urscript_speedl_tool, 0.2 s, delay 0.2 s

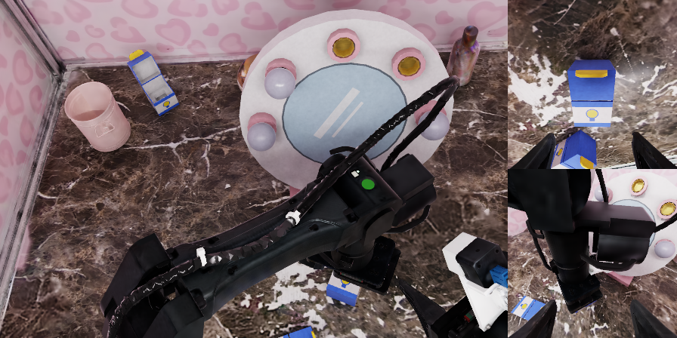R 124 607 186, -55 34 76, 81 -2 59, 72. L 36 765 237, -2 100 -3, 91 1 -41, 71. Camera 856, -12 87 47, 99 13 0

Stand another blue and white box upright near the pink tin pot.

speedl(in_tool([0.000, 0.000, 0.000, 0.00, 0.00, 0.00]), a=5) # right
rq_move(56) # right
speedl(in_tool([0.001, -0.003, 0.084, 0.00, 0.00, 0.00]), a=5) # left
rq_move(57) # left
